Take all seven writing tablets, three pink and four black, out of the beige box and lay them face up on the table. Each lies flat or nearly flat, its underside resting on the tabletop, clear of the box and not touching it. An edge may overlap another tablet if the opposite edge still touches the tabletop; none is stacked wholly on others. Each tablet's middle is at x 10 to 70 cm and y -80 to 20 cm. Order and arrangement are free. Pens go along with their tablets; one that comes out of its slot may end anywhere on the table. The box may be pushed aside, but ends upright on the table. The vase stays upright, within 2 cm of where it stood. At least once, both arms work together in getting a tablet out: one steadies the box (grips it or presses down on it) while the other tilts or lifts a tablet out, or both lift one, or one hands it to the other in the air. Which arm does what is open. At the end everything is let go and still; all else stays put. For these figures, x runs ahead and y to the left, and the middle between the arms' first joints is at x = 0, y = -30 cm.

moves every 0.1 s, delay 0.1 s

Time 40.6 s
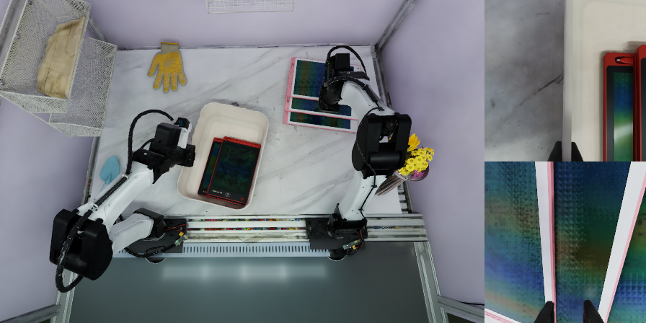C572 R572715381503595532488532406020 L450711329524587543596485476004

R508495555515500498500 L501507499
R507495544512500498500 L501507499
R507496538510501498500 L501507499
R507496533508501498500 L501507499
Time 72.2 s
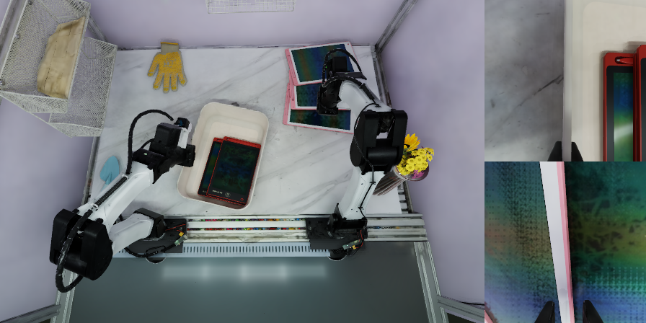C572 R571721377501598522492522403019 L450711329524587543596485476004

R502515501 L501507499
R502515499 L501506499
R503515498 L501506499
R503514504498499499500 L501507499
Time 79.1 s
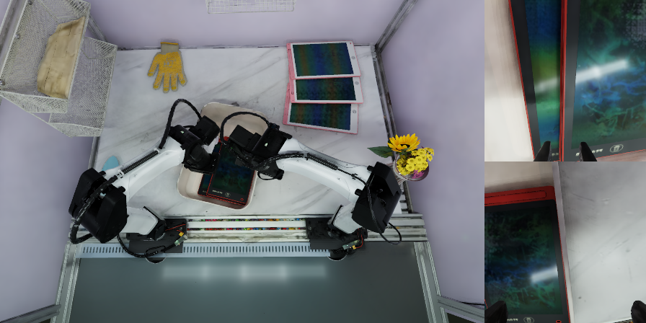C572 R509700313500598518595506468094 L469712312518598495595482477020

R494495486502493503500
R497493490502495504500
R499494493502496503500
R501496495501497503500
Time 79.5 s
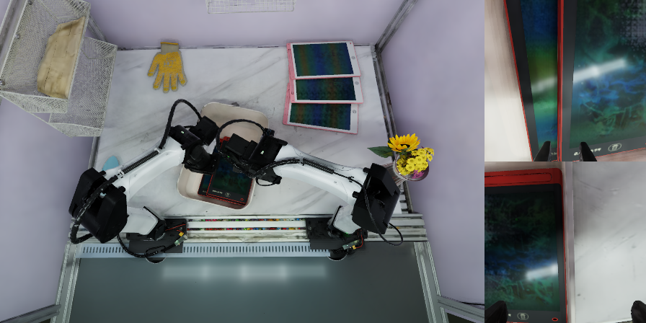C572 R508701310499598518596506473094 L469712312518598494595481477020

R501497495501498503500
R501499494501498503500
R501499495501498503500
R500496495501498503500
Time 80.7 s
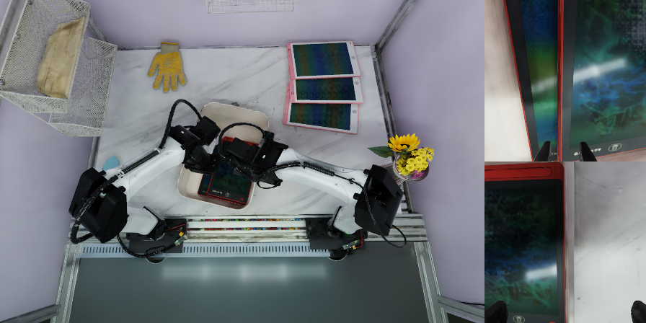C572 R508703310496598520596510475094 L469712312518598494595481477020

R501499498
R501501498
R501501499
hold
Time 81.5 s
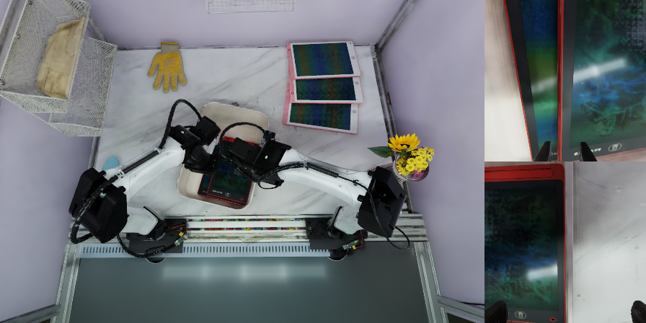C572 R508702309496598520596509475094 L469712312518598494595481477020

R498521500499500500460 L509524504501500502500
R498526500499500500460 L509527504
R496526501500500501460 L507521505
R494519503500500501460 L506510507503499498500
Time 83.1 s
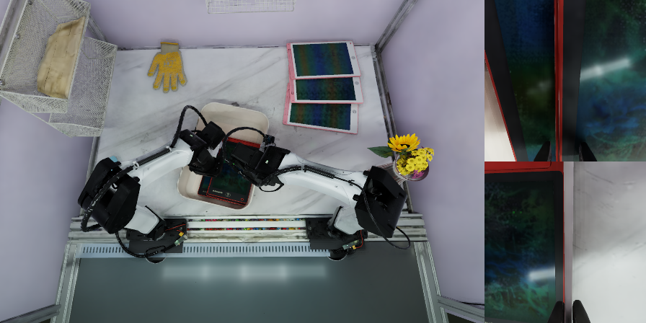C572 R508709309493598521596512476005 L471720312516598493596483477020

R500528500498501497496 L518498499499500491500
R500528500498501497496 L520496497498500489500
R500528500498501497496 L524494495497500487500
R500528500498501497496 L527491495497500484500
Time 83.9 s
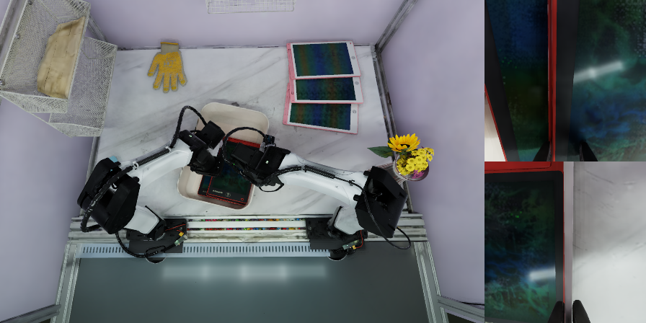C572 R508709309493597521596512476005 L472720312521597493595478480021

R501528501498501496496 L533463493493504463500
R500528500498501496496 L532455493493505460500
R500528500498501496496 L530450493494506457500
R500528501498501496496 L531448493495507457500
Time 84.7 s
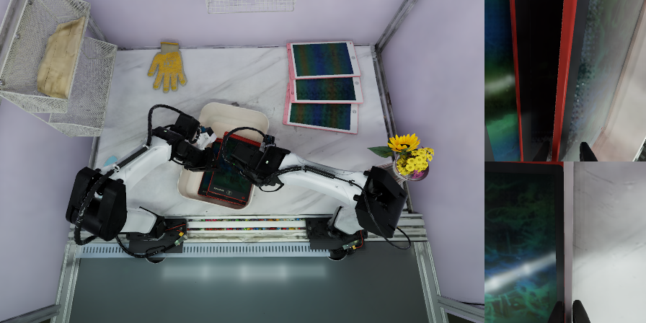C572 R508709309493597521596512476005 L475710312560578484577438489021

R501528500498501496496 L524469493500505479500
R500528501498501496496 L518475494501504484500
R500528500498501496496 L516479495501503487500
R500528500498501496496 L516481495501502490500
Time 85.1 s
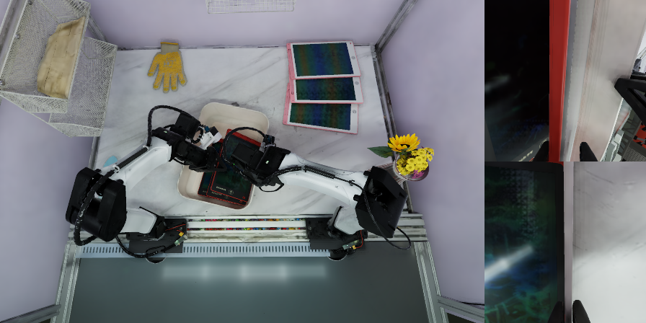C572 R508709309493597521596512476005 L480706311570568481568427488021

R501528500498501496496 L517483495501502491500
R501528501498501496496 L515483496501501492500
R500528500498501496496 L511484497501501492500
R500528500498501496496 L508485498501501493500
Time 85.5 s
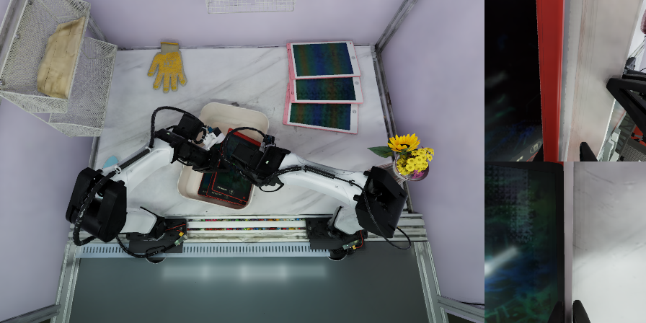C572 R508709309493597521596512476005 L483705310572567480566425488021

R500528501498501496496 L507484498502501493500
R500528501498501496496 L507485497502501493500
R500528501498501496496 L507485498502502493500
R500528500498501497496 L506487498502502494500
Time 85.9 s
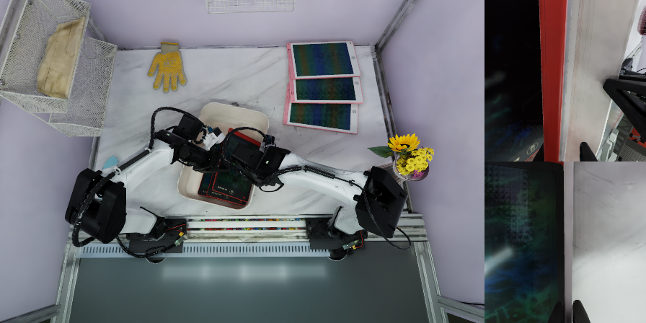C572 R508709309493597521596512476005 L484704310574565481563424488021

R500527500498501497496 L504491499501501496500
R500528501498501496496 L502494500
R501528500498501496496 L501496500
R500528500498501496496
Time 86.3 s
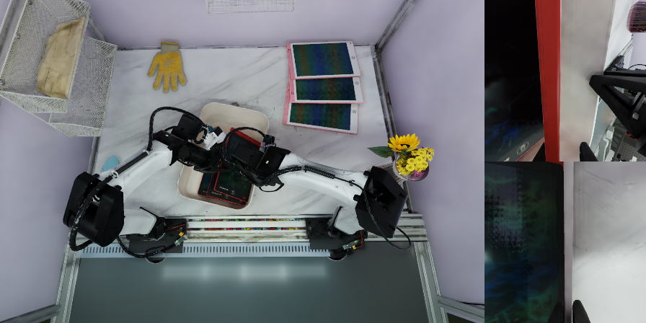C572 R508709309493597521596512476005 L485702309576562480561422487021

R500528500498501496496
R500528500498501496496
R500528501498501496496 L500500501500500500479
R500528501498501496496 L500500501500500500479
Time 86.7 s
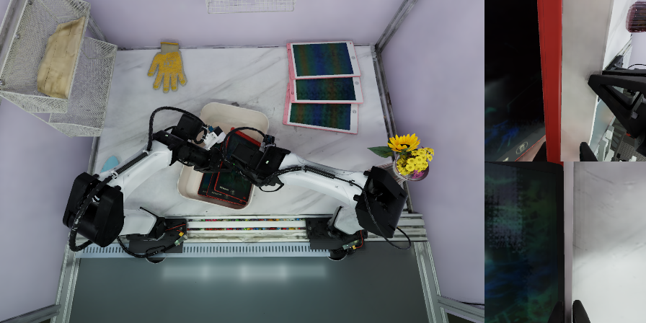C572 R508709309493597521596512476005 L485702309576562480561422487007

R500528501498501496496 L500500501500500500494
R500528500498501497496 L503496499
R500527500498501497496 L503497499
R500528500498501497496 L503496499
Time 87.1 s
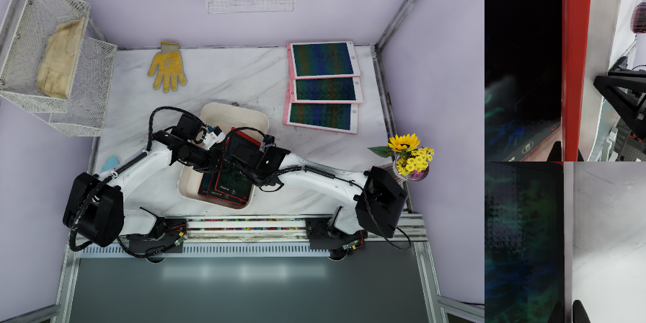C572 R508709309493597521596512476005 L484702310575564481562423486005

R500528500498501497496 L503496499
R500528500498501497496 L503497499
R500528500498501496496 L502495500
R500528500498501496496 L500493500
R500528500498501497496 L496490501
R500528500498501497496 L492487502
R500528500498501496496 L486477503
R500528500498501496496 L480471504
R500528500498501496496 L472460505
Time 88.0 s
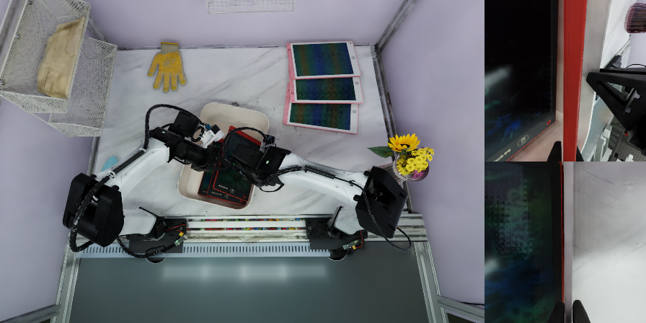C572 R508709309493597521596512476005 L482698311576562480561421488005

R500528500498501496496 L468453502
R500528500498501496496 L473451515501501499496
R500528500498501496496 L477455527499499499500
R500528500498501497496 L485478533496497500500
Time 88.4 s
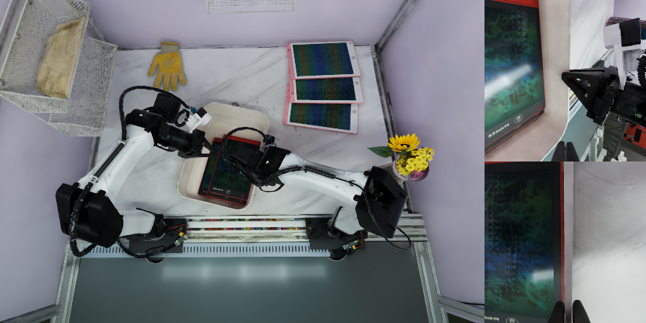C572 R508709309493597521596512476005 L475678320580558488556419484000

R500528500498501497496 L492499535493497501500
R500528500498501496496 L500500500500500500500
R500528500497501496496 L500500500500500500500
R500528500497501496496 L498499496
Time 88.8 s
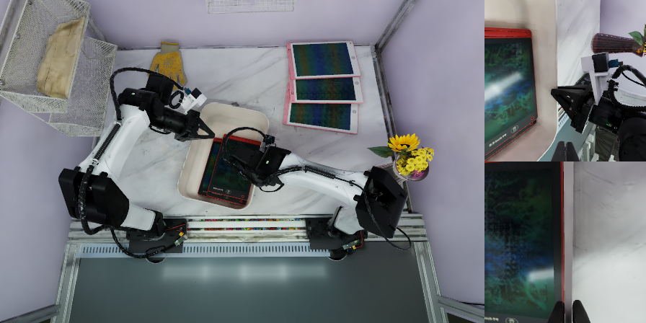C572 R508709309493597521596512476005 L475674327583555489554417487000

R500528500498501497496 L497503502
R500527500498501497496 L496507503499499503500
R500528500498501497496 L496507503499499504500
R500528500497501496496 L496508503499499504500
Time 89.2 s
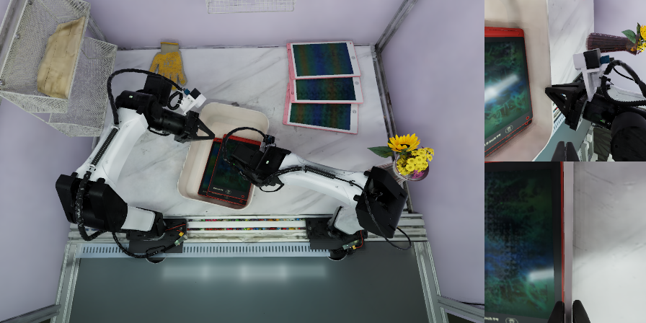C572 R508709309493597521596512476005 L475673327584553489552416486000

R500528500497501496496 L496508502499500504500
R500528500498501496496 L495511500499500508520
R500527500498501497496 L496514497500500512520
R500527500498501497496 L495517493501500518514
R500528500497501496496 L495519489502501522500
R500528500497501496496 L493520487502500525500
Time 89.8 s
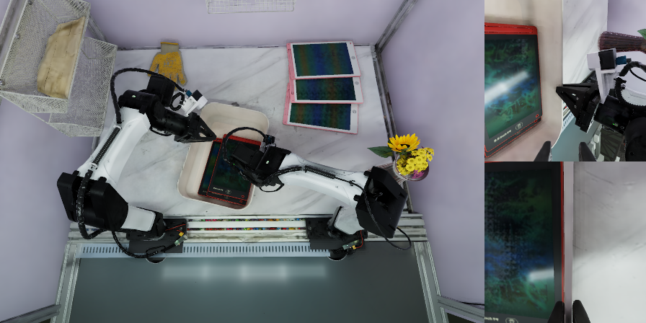C572 R508709309493597521596512476005 L475677326578562489560421485020

R500528500498501496496 L490519487503500527500
R500527500498501497496 L488518487504499528500
R500527501498501497496 L487518488505499529500
R500528500497501496496 L485520489505498529500
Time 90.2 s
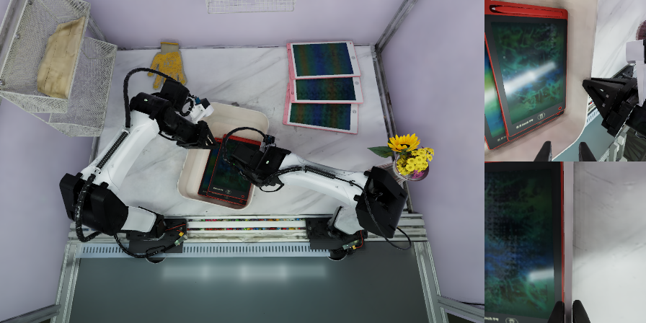C572 R508709309493597521596512476005 L475684321558581487578441481020

R500528500497501496496 L484521489506498529500
R500528500498501496496 L482527490506498529500
R500527500498501497496 L481533489505498530500
R500527500498501497496 L481541491504497526500
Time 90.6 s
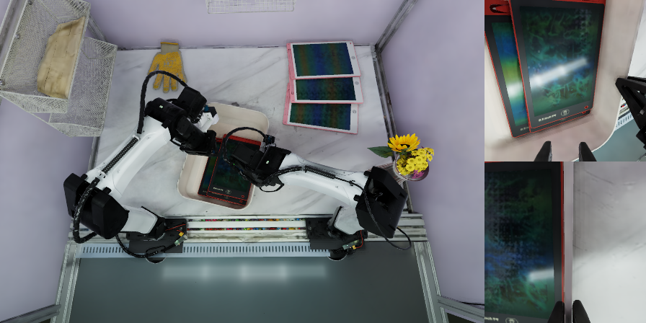C572 R508709309493597521596512476005 L474689318538592490589461477020

R500528500497501496496 L483543496503497520500
R500528500497501496496 L485542501503497516500
R500528500498501496496 L489537503503498513500
R500527500498501497496 L492525503503499509500
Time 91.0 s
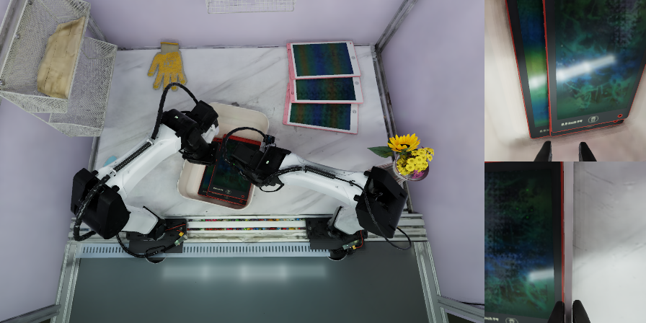C572 R508709309493597521596512476005 L470701315521597491595478477020

R500527500498501497496 L493520503503499506500
R500528500497501496496 L493519503502498504500
R500528500497501496496 L493520500501499504500
R500528500497501496496 L493520500500499504500
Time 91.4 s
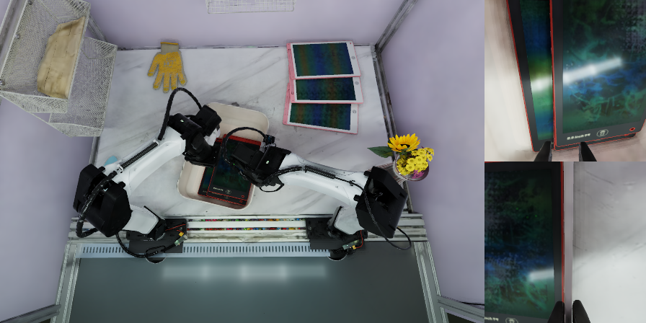C572 R508709309493597521596512476005 L470706315519598492595480477020

R500527500498501497496 L494518500500499504500
R500527500498501497496 L493517500500499504500
R500528500498501496496 L493516499500499504500
R500528500497501496496 L492516498500499504500
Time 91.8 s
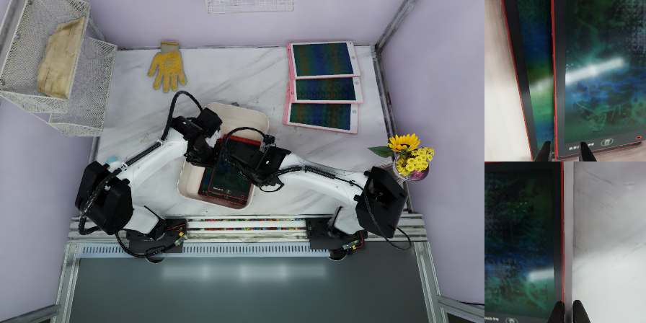C572 R508709309493597521596512476005 L471709316518598492595480477020

R500528500497501496496 L493514498500499504500
R500528500498501497496 L493512498500499504500
R500527500498501497496 L493509498500499504500
R500528500498501497496 L492508498500499504500
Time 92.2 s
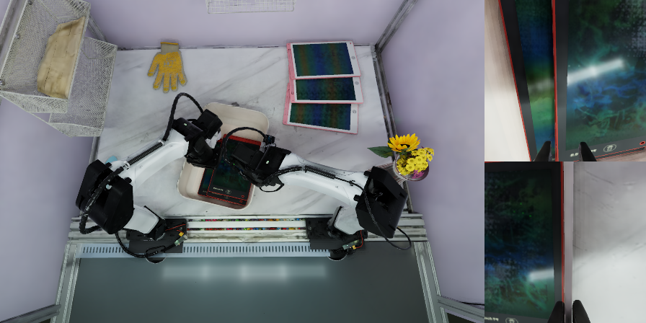C572 R508709309493597521596512476005 L471711316519598493595480477020

R500528500497501496496 L491508497500499504500
R500528500497501496496 L491508497500499505500
R500528500497501496496 L493506497500499504500
R500527500498501497496 L496503500
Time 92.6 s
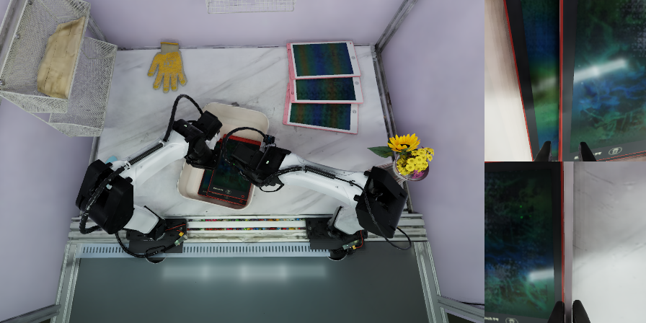C572 R508709309493597521596512476005 L469713315517598493596482477020

R500527501498501497496 L497502500
R500528500498501497496
R500528500497501496496
R500528500497501496496
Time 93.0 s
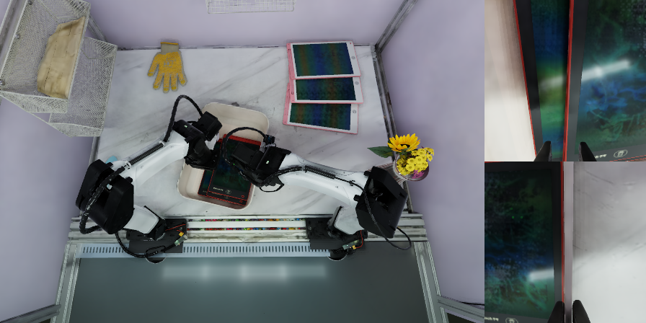C572 R508709309493597521596512476005 L468713315515599493596484478020

R500528500497501496496
R499520501499501499496 L502512500500500501500
R499513501501500501496 L505524500
R499514501 L504527500
R499515501 L504522501
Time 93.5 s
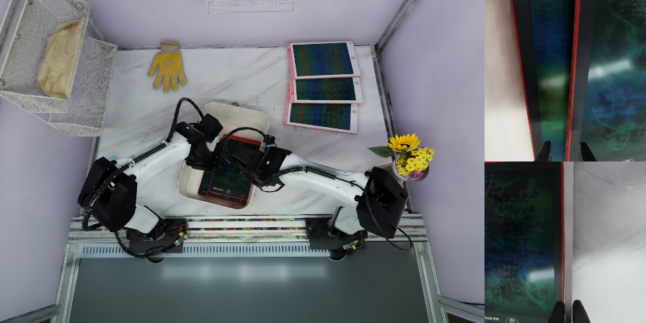C572 R508709309492597522596513476005 L468718315513599492596485478020

R498515501 L504511505
R499515501 L505509505
R499515501 L504509505
R499515501 L504509505
R499515501 L505509505
R499515501 L504509505
R499515501 L504509505
R499515501 L505508505
R499515501 L505508505
R499515501 L505508505
R499515501 L509508504502501497500
R499515501 L513507503501500496500
R499515501 L518506502501500493500
R499515501 L522504501500500491500
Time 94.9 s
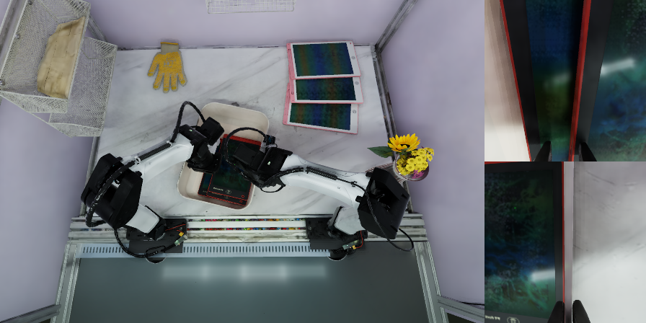C572 R508709309491597522596514476005 L468720314513599492597485479020

R499515501 L525503500499501488500
R499515501 L525501497498501487500
R499515501 L522498495497501487500
R499515501 L521496494496501487500
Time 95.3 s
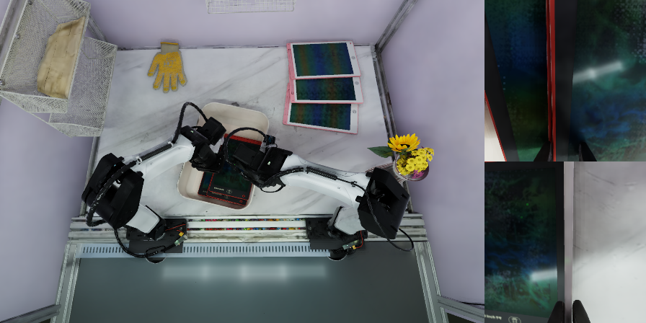C572 R508709309491597522596514476005 L473720315520598493595479479020

R499515501 L523490494495501482500
R499515501 L524485494494501477500
R499515501 L524477494493501471500
R499515501 L524470494493503467500
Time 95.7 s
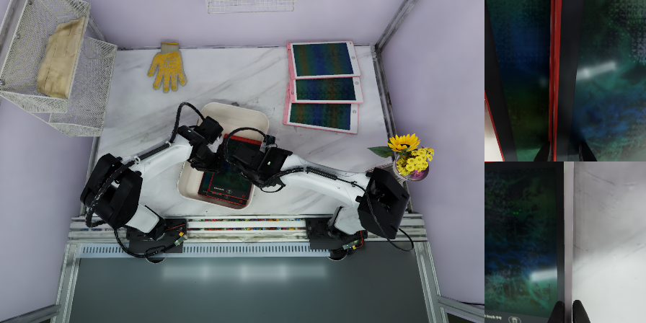C572 R508709309491597522596514476005 L473720315526596491595473483020

R499515501 L523463494494504464500
R499515501 L523457494495505462500
R499515501 L524454494495506462500
R499515501 L524455494496506464500
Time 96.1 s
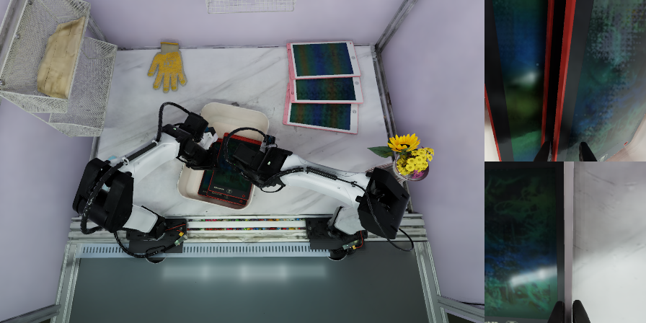C572 R508709309491597522596514476005 L473716315546588486587452489020

R499515501 L524461494498506469500
R499515501 L527464493499506472500
R499515501 L529467492500506475500
R499515501 L530468492500506476500
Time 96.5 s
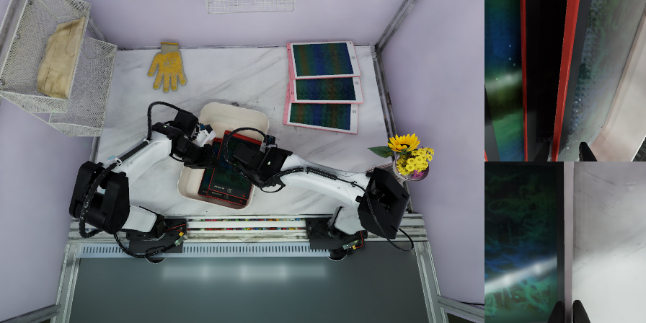C572 R508709309491597522596514476005 L474710315560578483578438491020

R499515501 L525473494500505480500
R499515501 L521477495501504484500
R499515501 L519481496501503488500
R499515501 L519484495501502490500
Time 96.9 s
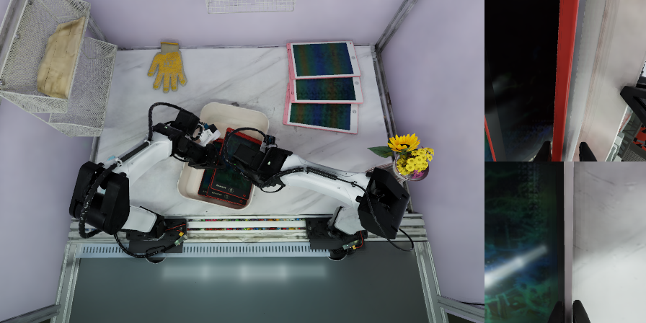C572 R508709309491597522596514476005 L480707313569570480569428490020

R499515501 L517485496501502491500
R499515501 L513486497501502492500
R499515501 L510485499502501492500
R499515501 L508486499502501492500
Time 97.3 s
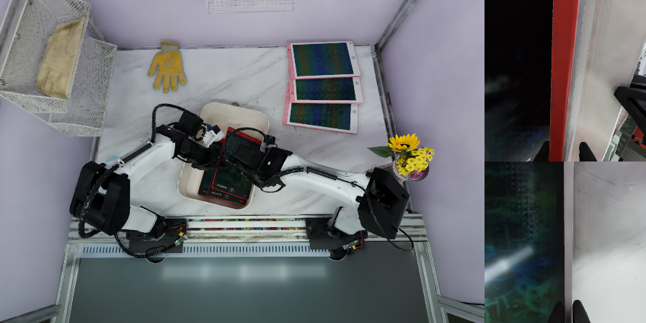C572 R508709309491597522596514476005 L482707313570569480568427490020

R499515501 L508486499502502493500
R499515501 L508485499502502493500
R499515501 L507487499502502494500
R499515501 L505490500502501495500
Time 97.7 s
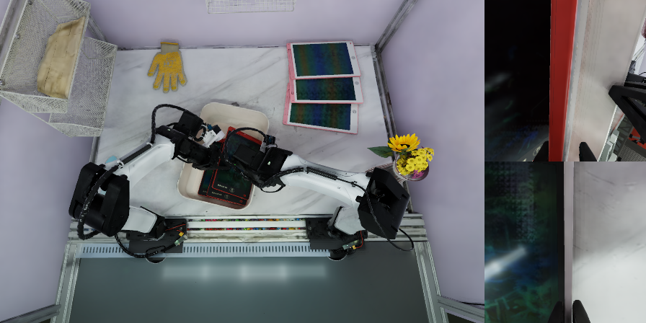C572 R508709309491597522596514476005 L483705312572566480566425490020

R499515501 L503494501501501497500
R499515501 L501497501
R499515501
R499515501
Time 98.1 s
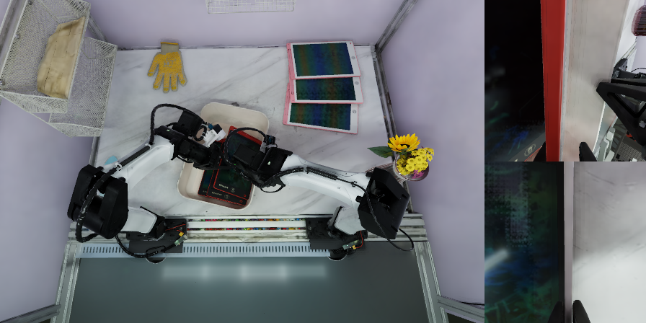C572 R508709309491597522596514476005 L484703312574564480563423488020

R499515501
R499515501
R499515501
R499515501
R499515501
R499515501
R499515501
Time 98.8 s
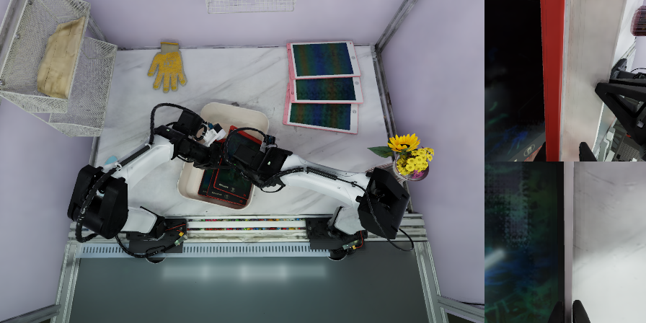C572 R508709309491597522596514476005 L484703312575564480563423488020

R499515501
R499515501 L500502500500500501480
R499515501 L500502500500500501480
R499515501 L500502501500499501494
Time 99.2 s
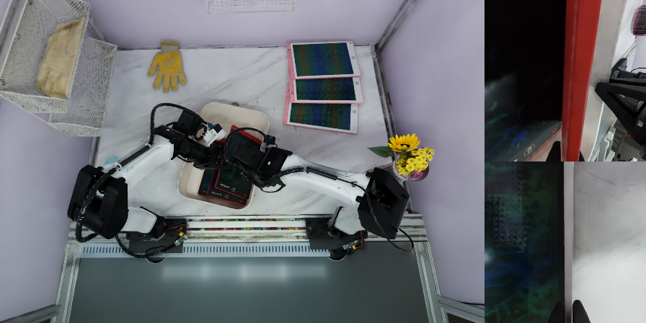C572 R508709309491597522596514476005 L484703312574564480563423487005

R499515501
R499515501
R499515501
R499515501
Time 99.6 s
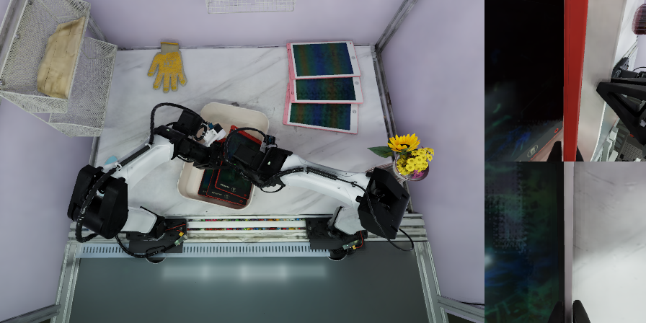C572 R508709309491597522596514476005 L484703312574564480563423486005

R499515501
R499515501 L499499501
R499515501 L497497501
R499515501 L493494502
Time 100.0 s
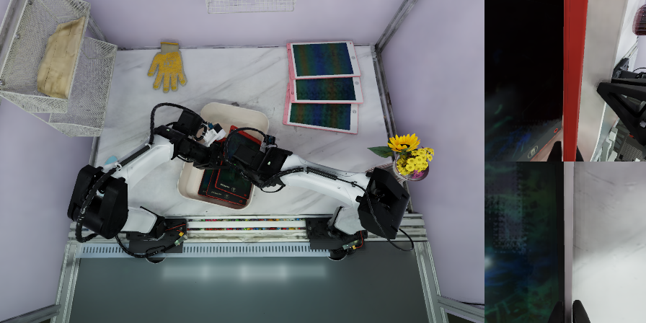C572 R508709309491597522596514476005 L484703312574564480563424487005

R499515501 L490490502
R499515501 L483481503
R499515501 L477474503
R499515501 L473459503502503499496
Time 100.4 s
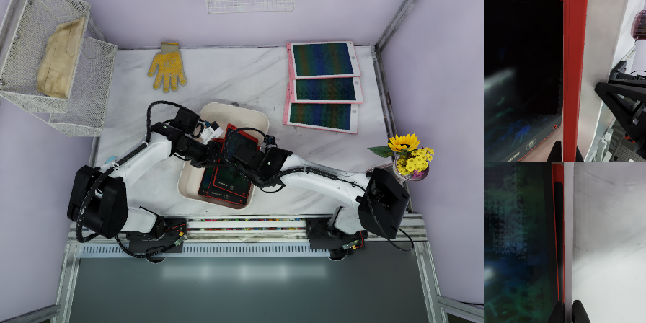C572 R508709309491597522596514476005 L481701314574565481564424492005

R499515501 L471447501503505498496
R499515501 L476444513503503496496
R499515501 L482447524502501494496
R499515501 L492466530500500494496
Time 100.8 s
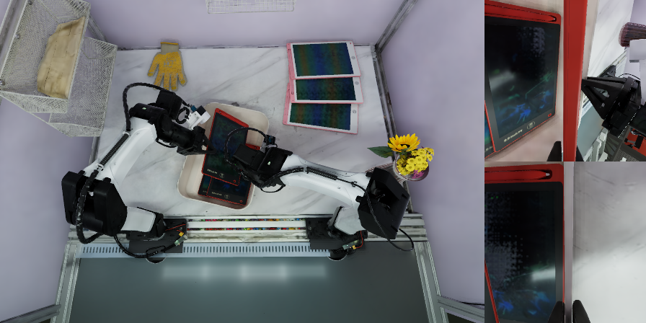C572 R508709309491597522596514476005 L473685322575565486564424491005

R499515501 L499485532498500494496
R499515501 L504497531497500494496
R499515501 L503497521498500495496
R499515501 L507496526500499494496
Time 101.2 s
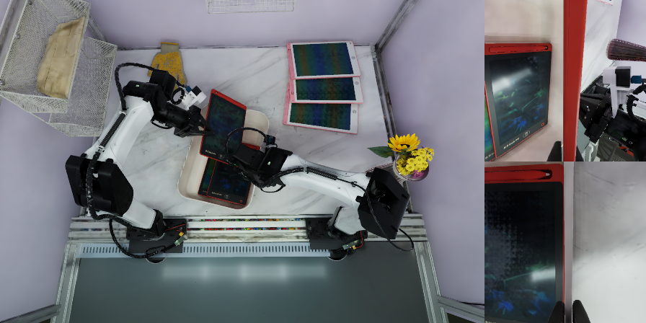C572 R508709309491597522596514476005 L473681335577563487562422494005

R499515501 L511496530501498493496
R499515501 L516499539501497492496
R499515501 L514500531501498493496
R499515501 L516500531501498493496
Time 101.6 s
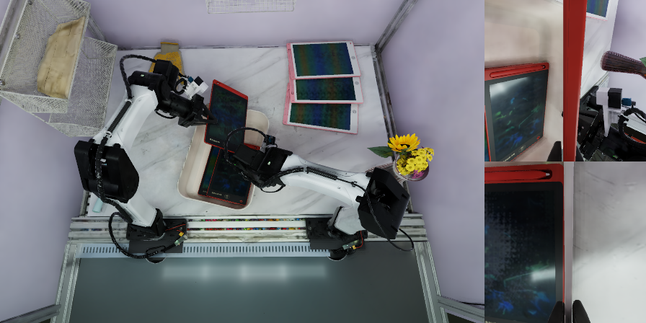C572 R508709309491597522596514476005 L475681344579560490561420497005

R499515501 L518499533502498492496
R499515501 L523500539502498491496
R499515501 L519501530502499492496
R499515501 L519502530502499492496
